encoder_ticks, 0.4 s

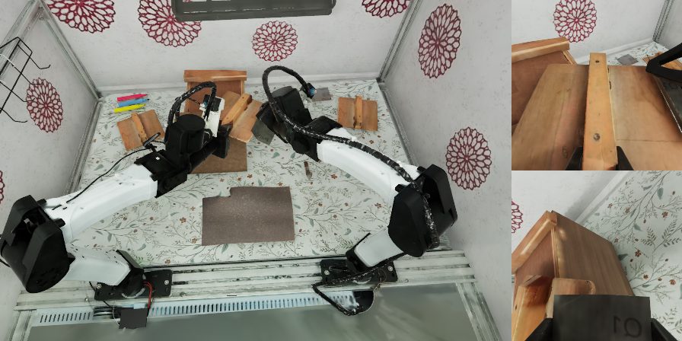R joints 34 84 67 -21 16 67, 380 -96 236, 81 21 -55, -29 -68 -68, 63. L joints -43 78 53 4 -13 -6, 338 33 249, 81 -47 -35, -50 -87 1, 19. Camera -186 -29 861, 53 -2 -85, -6 -100 -2
2436,3001,2812,1812,2227,2807,63,1555,2941,2655,2090,1897,1981,19

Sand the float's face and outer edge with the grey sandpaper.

2527,2958,2798,1789,2301,2881,57,1547,2948,2649,2049,1949,1986,0
